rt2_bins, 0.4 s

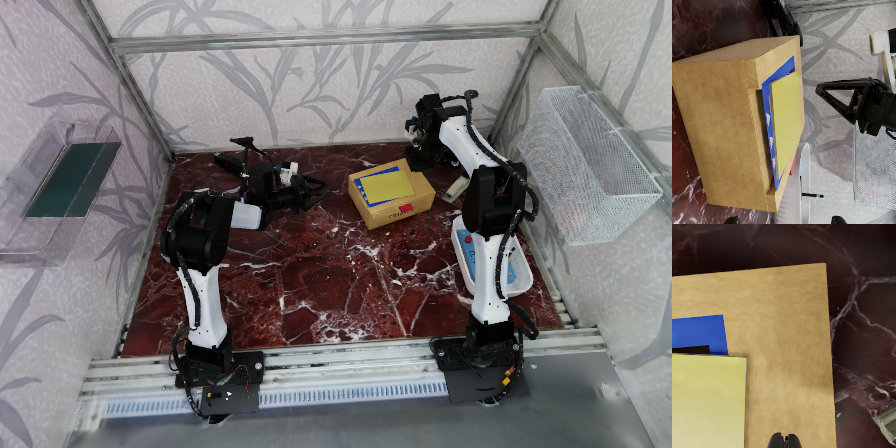R 500 -235 121, 30 6 -95, 23 -97 1, 0. L 435 43 123, 35 -91 -22, -2 -24 97, 41. Camera -199 32 872, 57 -2 -82, -6 -100 -2

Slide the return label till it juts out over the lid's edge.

0 128 128 128 129 128 127 254 118 101 88 115 144 115 145
